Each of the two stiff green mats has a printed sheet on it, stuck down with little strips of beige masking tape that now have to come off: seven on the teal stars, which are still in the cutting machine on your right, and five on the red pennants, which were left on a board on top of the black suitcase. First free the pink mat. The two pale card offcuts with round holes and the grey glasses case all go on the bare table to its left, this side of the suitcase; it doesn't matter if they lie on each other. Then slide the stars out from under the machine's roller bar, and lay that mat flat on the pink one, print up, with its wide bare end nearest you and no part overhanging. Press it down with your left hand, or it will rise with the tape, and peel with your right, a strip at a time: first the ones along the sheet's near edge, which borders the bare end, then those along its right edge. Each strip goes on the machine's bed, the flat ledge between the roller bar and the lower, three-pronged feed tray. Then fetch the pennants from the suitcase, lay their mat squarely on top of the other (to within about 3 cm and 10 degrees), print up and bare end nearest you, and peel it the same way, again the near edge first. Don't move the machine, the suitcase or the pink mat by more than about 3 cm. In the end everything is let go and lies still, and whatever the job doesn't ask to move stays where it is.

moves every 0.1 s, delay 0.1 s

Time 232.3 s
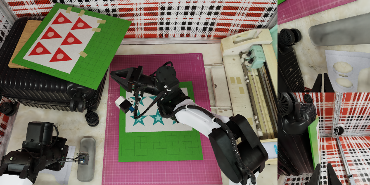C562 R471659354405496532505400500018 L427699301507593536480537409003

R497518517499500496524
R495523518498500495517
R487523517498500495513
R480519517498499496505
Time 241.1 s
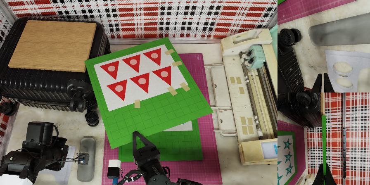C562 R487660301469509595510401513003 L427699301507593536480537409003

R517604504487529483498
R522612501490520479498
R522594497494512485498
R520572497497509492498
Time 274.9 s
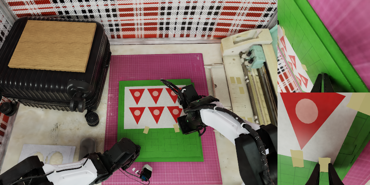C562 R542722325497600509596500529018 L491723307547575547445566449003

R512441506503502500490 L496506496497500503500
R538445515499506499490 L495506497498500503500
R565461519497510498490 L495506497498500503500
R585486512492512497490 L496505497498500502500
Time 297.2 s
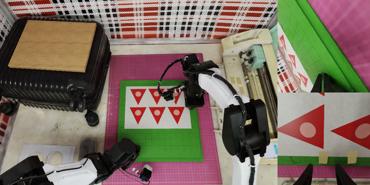C562 R546717350501600500498500600042 L491723307547575547445566449003

R506516499500506500500 L497505497
R503515504502505500500 L497504497
R500515506503503500500 L497504497
R499515507503502500500 L497504497
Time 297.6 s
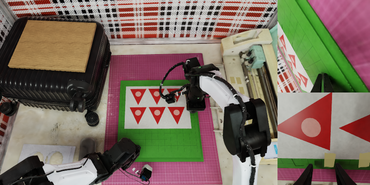C562 R548720348502600497502503600042 L491723307547575547445566449003

R499516506503502501500 L497504497
R499517505502502501500 L497504497
R499515505502502501489 L497504497
R499516505501501500489 L497504497
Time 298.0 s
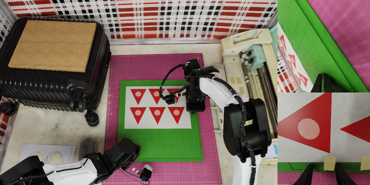C562 R548722348502600499503501600040 L491723307547575547445566449003

R499516503500501500485 L497504497
R499516500499501500491 L497504497
R499516499499501500487 L497504497
R499517499498501500491 L497504497
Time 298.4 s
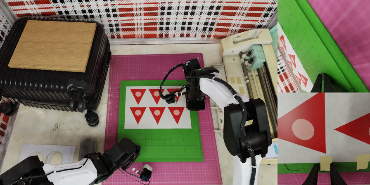C562 R548722349502600501503499600022 L491723307547575547445566449003

R499518498498501501489 L497504497
R499518497498501501491 L497504497
R499518497497501501492 L497504497
R499518497497501500492 L497504497
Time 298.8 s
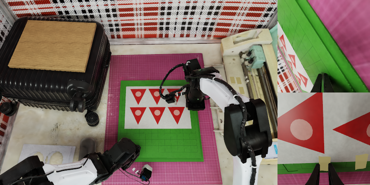C562 R548722350502600502503498600018 L491723307547575547445566449003

R499518497497501500490 L497504497
R499518497497501500490 L497504497
R499518497497501500490 L497504497
R499518497497501500490 L497504497
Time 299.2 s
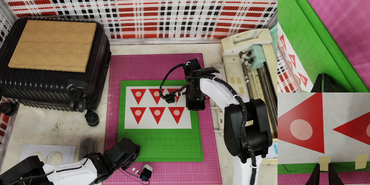C562 R548722350502600502503498600018 L491723307547575547445566449003

R499518497497501500490 L497504497
R499518497497501500490 L497504497
R499513497497501505490 L497504497
R499507498498500510490 L497504497
R498497498498500515490 L497504497
R498486499499500517490 L497504497
R504462502500506511490 L497504497
R510437505501511505490 L497504497
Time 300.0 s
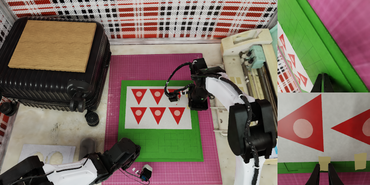C562 R549721349491600500506500600017 L491723307547575546445566449003

R528444514502530503490 L496504497
R545462520502548503490 L496504497
R562489517499562503490 L496504497
R567503518497568503490 L497504497
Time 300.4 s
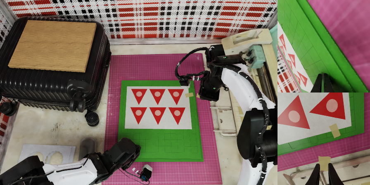C562 R563705354490599507542497591017 L491723307547575546445566449003

R565505524499570502490 L497504497
R564506529500570501490 L496504497
R562510529500568501490 L496504497
R560512526499565501490 L496504497
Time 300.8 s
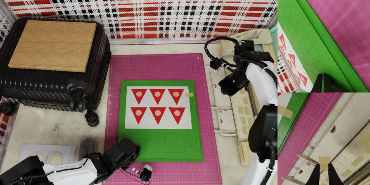C562 R585705360496599512590498543017 L491723307547575546445566449003

R543519519499550501490 L497504497
R528526514500536501490 L497504497
R512527509500521501490 L497504497
R506526510501511500490 L496504497
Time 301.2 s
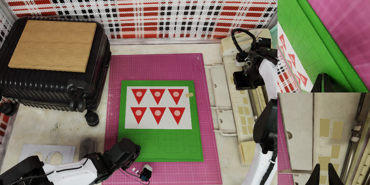C562 R596708363500599511600499505017 L491723307547575546445566449003

R502521510501506500514 L496504497
R501517510501503500510 L496504497
R501514510501502500507 L497504497
R501514509 L496504497
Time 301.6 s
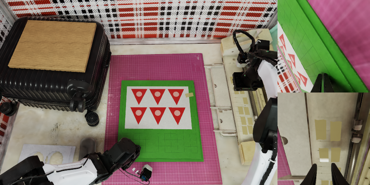C562 R596710363501599511600500499027 L491723307547575546445566449003

R501514509 L496504497
R501513509 L497504497
R501511508 L496505497
R501494507 L496504497
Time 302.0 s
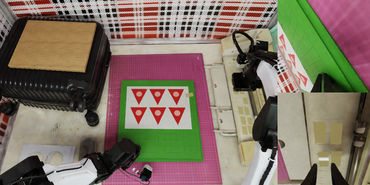C562 R596713364500599511600500498027 L491723307547575546445566449003

R501477505 L497504497
R496463504502496499500 L496504497
R491458500500491499500 L497504497
R472472495497472498504 L496504497
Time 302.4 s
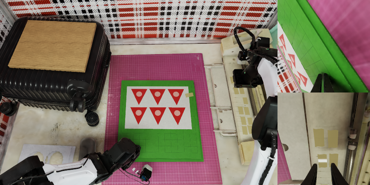C562 R597708367501599514600499498027 L491723307547575546445566449003

R455486493495453496500 L497504497
R441500491493439495507 L497504497
R438503491494432495505 L497504497
R441504492494430495507 L496504497
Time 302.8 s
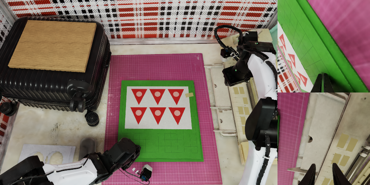C562 R583704368500599512592495539033 L491723307547575546445566449003

R445506492494429495500 L496504497
R446510493493429494505 L496504497
R447512494494428494500 L496504497
R449518493494432495500 L497504497
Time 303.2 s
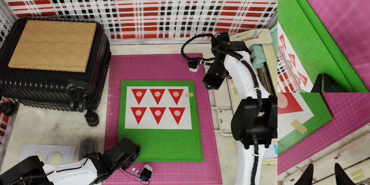C562 R564707368499600507546494588040 L491723307547575546445566449003

R453524492494436495500 L496504497
R467523492495449496500 L496504497
R478519494496460497500 L496505497
R490508498498475498500 L496504497
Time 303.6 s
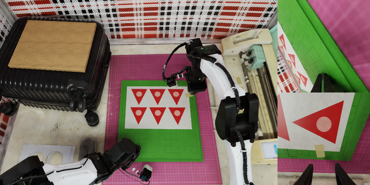C562 R546716366500600501484499599041 L491723307547575546445566449003

R499501499499486499500 L497504497
R501498500499492499500 L497504497
R501497499499495500500 L496504497
R501497498499497500500 L496504497
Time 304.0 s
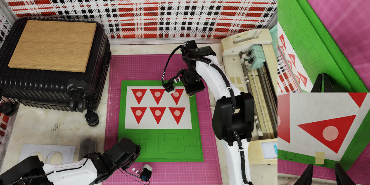C562 R546717366501600502474499597041 L491723307547575546445566449003

R501498496 L496505497
R501498496 L497504497
R501499496 L496504497
R501499496 L496504497
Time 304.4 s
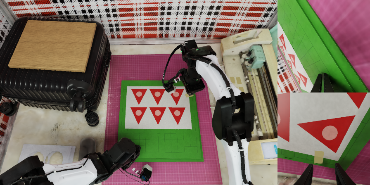C562 R546716366501600502472499596041 L491723307547575546445566449003

R501499497 L497504497
R501500498 L497504497
L496504497
L496504497
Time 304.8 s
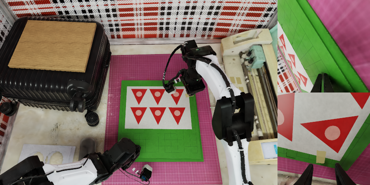C562 R546716366501600500472500596041 L491723307547575546445566449003

L496504497
R504506497500505500500 L496504497
R507513495499510500500 L497504497
R507517494500510500500 L496504497
R505512499502508500500 L496504497
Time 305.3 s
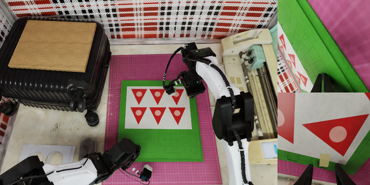C562 R548721363502600496476505597041 L491723307547575546445566449003

R501507504505505501500 L497504497
R500508505504504501500 L496504497
R500512504504503500500 L496504497
R500516503503503500500 L497504497
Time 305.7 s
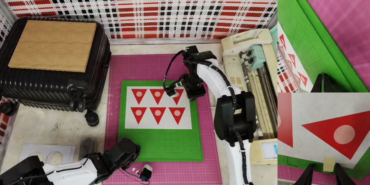C562 R548722362502600497479503598041 L491723307547575546445566449003

R500516503503502500490 L497504497
R500516503502502500490 L497504497
R501516501501502500486 L497504497
R501517498499502499491 L496504497
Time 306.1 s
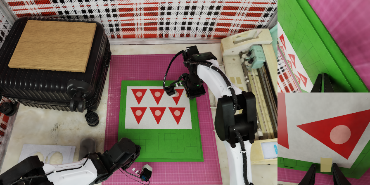C562 R548722364501600501479499598028 L491723307547575546445566449003

R502517497499502499487 L496504497
R502517496498502499491 L496504497
R502518496498502499489 L496504497
R502518496498502499491 L496504497
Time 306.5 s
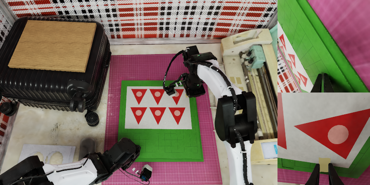C562 R548722364501600501479499598018 L491723307547575546445566449003

R502518496498502499492 L496504497
R502518496498501499492 L497504497
R502518496 L497504497
R502518496 L496504497
R502518496 L496504497
R502518496 L496504497
R502518496 L497504497
R502518496 L496504497
R501513496497501504490 L497504497
R500508497497501508490 L496504497
R499498498496501513490 L496504497
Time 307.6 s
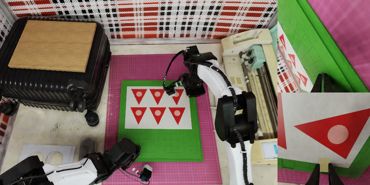C562 R548722364499600501480499598018 L491723307547575546445566449003

R498489499496501516490 L496504497
R503465498498505511490 L497504497
R507442497500510504490 L496504497
R521450491499528500490 L497504497
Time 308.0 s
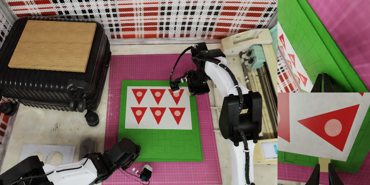C562 R550716365489599499485499599018 L491723307547575546445566449003

R535462485498545499490 L496504497
R551478481496559498490 L496504497
R560488483496566496490 L496504498
R559493489497568495490 L497497497
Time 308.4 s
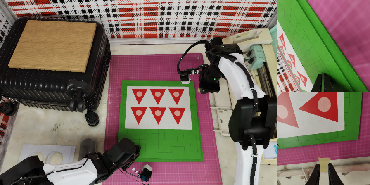C562 R561709361490600499523504597018 L491723307547575546445566449003

R556494492499569494490 L497489497
R555492494501569493490 L496481497
R556490494501570493490 L498473500
R553490495502566492490 L497462500502499499512
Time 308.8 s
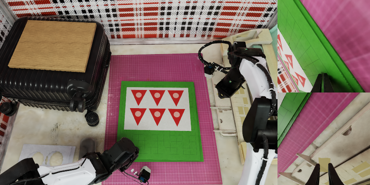C562 R580710356495600496579507561017 L489723304543580542441561446003

R550492495502562493490 L498450502504498496512
R534500497502545494490 L493437499507498493532
R521508500503531495490 L488428496508498491526
R509510503504518496490 L489436497508498491524
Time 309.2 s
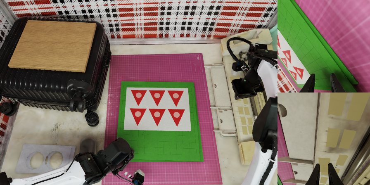C562 R595711353498600495599502510017 L482715300540583539438556444032

R504509505504510497490 L493447499507498492511
R502503508505505497514 L501463504506498494506
R501499509505503497510 L507471508506498493500
R501499507504502497507 L513471512507498491500
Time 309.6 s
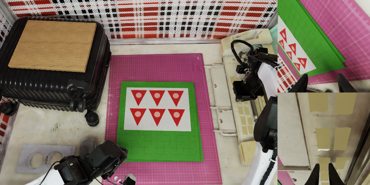C562 R596714352499600495600501499028 L476707295538585538437553443050

R501498505504501498500 L516469515509498489500
R501498504503501498500 L519467517510498488500
R500498504503501498500 L520466518510498487500
R500496505503501498500 L518469517510498488500
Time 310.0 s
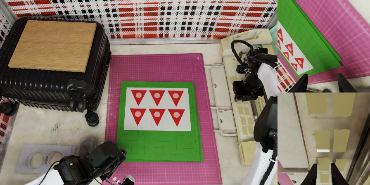C562 R596715353499600495600501498027 L476706295538585538437553443050

R501486504503501498500 L514476514508498490500
R501476503 L509486510506498494500
R499463501 L506492507504498496500
R498452500503500499500 L504496505503499498500
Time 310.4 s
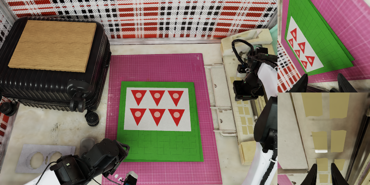C562 R597713354501600497600499497027 L479700298545578543443562446050

R483451486510499500507 L502498502
R468455471515499500507
R453460457521499500513
R448461463529500500509 L500502499
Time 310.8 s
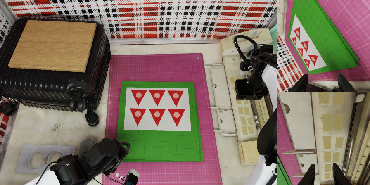C562 R592701346502600504600498498035 L480699299545577545444564447050

R452466475531501500511 L499502499
R458470484530502501506 L499502499
R470477496524502501506 L499502499
R479484500518503501500
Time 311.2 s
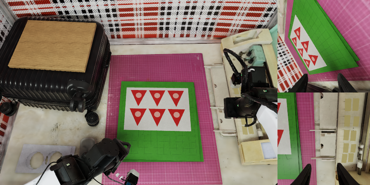C562 R575691330502595530600498500048 L480699299545577545444564447050

R490490506512503501500
R497495508507503501500
R500497509504502500500
R501498508503501500500
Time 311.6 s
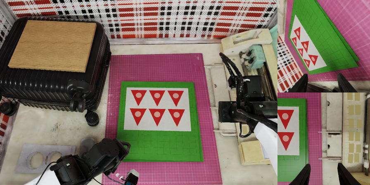C562 R571688329501592539600499498050 L480699299545577545444564447050

R501498507
R501498506
R500498505
R500499504
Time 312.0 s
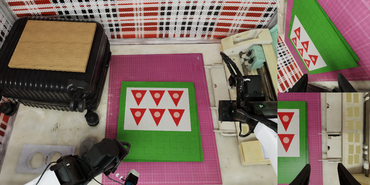C562 R571687330501591541600499498050 L480699299545577545444564447050

R500500503
hold
hold
hold
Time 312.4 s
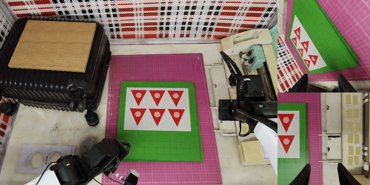C562 R571687331502591542600499498050 L480699299545577545444564448050

hold
hold
hold
hold
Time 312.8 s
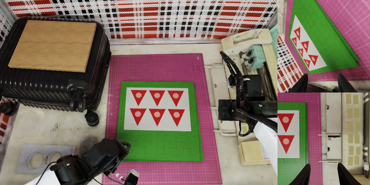C562 R571688331502591542600499498050 L480699299545577545444564448050

hold
hold
hold
hold
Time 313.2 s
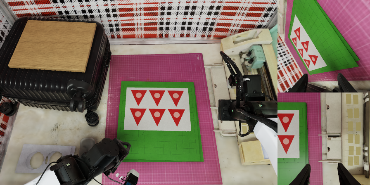C562 R571688331502591542600499498050 L480699299545577545444564448050

hold
hold
hold
hold
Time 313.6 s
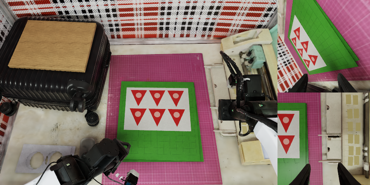C562 R571687331502591542600499498050 L480699299545577545444564447050

done
